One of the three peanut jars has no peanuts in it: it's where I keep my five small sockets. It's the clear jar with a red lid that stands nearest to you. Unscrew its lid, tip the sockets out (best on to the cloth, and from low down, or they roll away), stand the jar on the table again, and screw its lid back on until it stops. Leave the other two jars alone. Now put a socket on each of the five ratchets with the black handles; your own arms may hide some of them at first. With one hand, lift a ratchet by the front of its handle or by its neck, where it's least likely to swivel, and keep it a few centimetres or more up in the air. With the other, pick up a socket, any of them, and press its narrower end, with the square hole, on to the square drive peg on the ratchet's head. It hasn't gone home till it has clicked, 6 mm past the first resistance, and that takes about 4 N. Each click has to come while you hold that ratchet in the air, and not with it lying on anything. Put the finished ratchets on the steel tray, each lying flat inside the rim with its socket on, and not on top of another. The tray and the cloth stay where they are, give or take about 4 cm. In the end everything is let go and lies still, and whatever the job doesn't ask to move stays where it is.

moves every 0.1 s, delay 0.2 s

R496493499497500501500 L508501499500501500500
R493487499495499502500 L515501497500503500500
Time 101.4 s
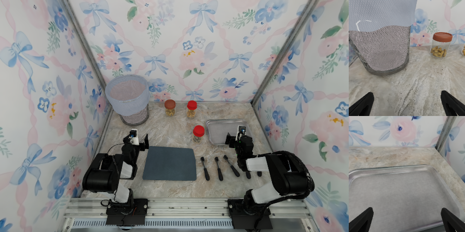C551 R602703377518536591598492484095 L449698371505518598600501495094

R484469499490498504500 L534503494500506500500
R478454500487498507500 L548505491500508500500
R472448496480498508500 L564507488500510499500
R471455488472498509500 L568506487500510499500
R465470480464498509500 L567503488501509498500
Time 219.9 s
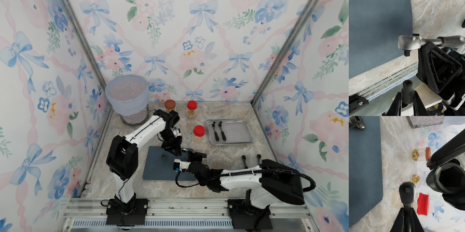C551 R523696343472537589505408539010 L509686332543581461587451494015

L498500503
hold
hold
hold
hold
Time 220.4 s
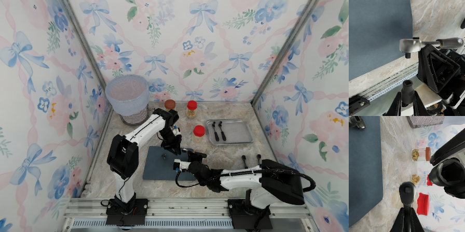C551 R523696343472537589505408539010 L509686334543581461587450493015

hold
L501503500
L503505499
L505508499499501500490
L507511498
L507511498
L508510498
L509511496
L509512494
L509512494
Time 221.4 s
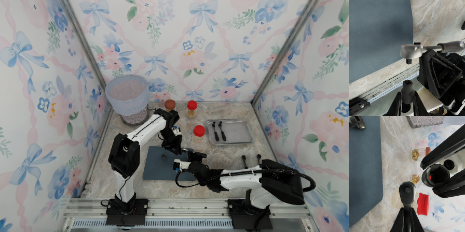C551 R523696343472537589505408539010 L510688335543581461587450493015

L508511495
L507509496
L506507496
L505506496
L504505495
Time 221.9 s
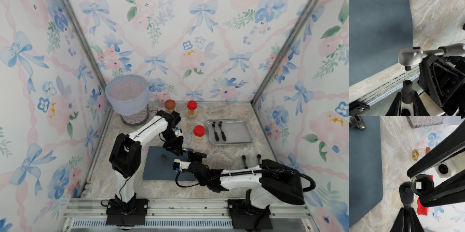C551 R523696343472537589505408539010 L511690334543581461586450492015

L504505495
L504505495
L503504495
L502502497
hold
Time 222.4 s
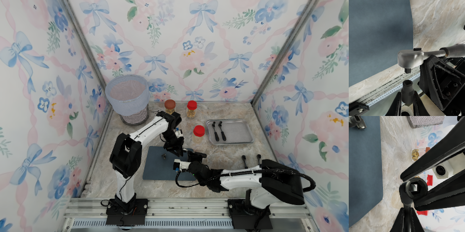C551 R523696343472537589505408539010 L512692333543581461587451492015

hold
hold
hold
hold
L501500500
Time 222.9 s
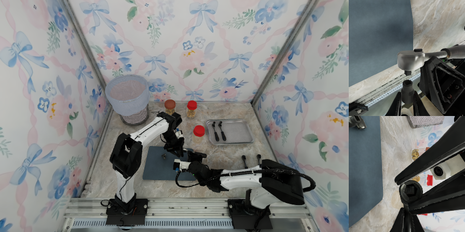C551 R523696343472537589505408539010 L512692333543581461587451493015

L501501500
hold
L501502501
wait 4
L501502501
L501503502
L502503503
L502502504
L502500505
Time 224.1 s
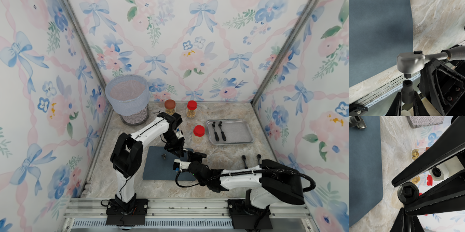C551 R523696343472537589505408539010 L513693333543581460587451493015

L502499506
L503498507
L503497508
L503497509
L503497509
